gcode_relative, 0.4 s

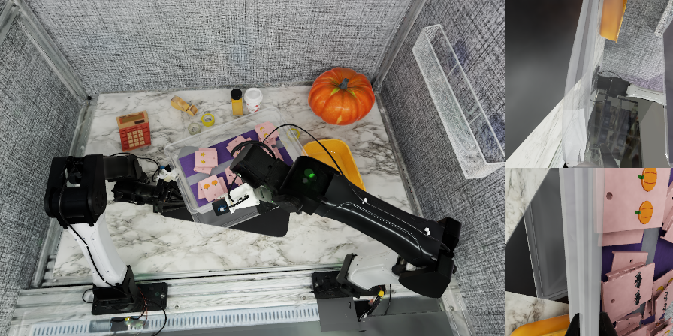R 210 -44 249, 45 29 -84, 79 32 53, 11. L 250 151 72, -19 -95 -23, 11 -26 96, 16. Camera -87 -25 889, 47 -3 -88, -6 -100 0

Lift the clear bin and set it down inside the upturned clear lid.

T1 G91 G1 X0.0 Y0.0 Z0.0 A0.0 B0.0 C0.0 S0.0
T2 G91 G1 X-0.2 Y-0.6 Z-10.8 A5.6 B-3.8 C-1.3 S16.2
